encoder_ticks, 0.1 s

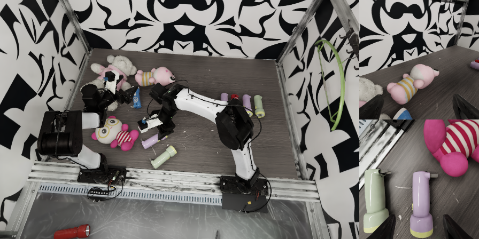R joints 55 117 94 -58 -29 -69, 186 86 91, -31 38 -87, 81 58 -3, 59. L joints 6 86 25 57 42 3, 380 230 176, 80 -59 -7, -59 -81 1, 86. Camera -186 -24 918, 47 1 -88, 7 -100 2
2668,3385,3121,1385,1721,1263,59,2115,3024,2328,2701,2529,2079,86

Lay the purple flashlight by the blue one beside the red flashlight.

2686,3420,3083,1473,1723,1274,60,2115,3024,2328,2701,2529,2079,87
